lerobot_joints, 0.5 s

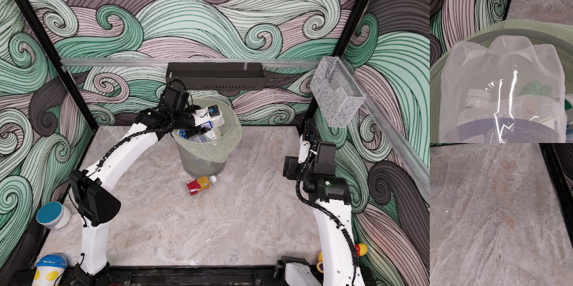R joints -8 59 64 -47 -1 -1, 298 -348 278, 75 -10 -66, -13 -99 0, 68. L joints -32 120 128 -44 12 48, 462 -44 312, 54 -61 -57, -82 -24 -52, 54. Camera -128 -64 881, 65 -1 -76, -1 -100 1
{"right_j1.pos": -8.3, "right_j2.pos": 59.0, "right_j3.pos": 64.3, "right_j4.pos": -47.2, "right_j5.pos": -0.5, "right_j6.pos": -0.9, "right_grip.pos": 73, "left_j1.pos": -32.3, "left_j2.pos": 120.1, "left_j3.pos": 127.9, "left_j4.pos": -44.1, "left_j5.pos": 12.3, "left_j6.pos": 48.2, "left_grip.pos": 57}

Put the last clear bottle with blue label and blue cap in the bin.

{"right_j1.pos": -8.3, "right_j2.pos": 59.0, "right_j3.pos": 64.3, "right_j4.pos": -47.2, "right_j5.pos": -0.6, "right_j6.pos": -0.9, "right_grip.pos": 73, "left_j1.pos": -32.4, "left_j2.pos": 120.1, "left_j3.pos": 127.9, "left_j4.pos": -42.4, "left_j5.pos": 11.5, "left_j6.pos": 47.9, "left_grip.pos": 15}
